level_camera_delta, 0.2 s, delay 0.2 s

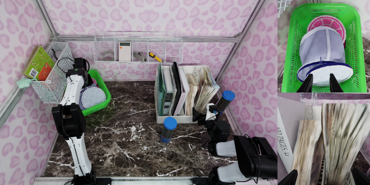R 357 722 480, -12 4 99, 99 -4 13, 91. L -352 689 641, -30 82 48, 86 1 51, 30. Camera 885, -1 77 64, 100 1 0

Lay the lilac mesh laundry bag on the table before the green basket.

L481543525499500500501
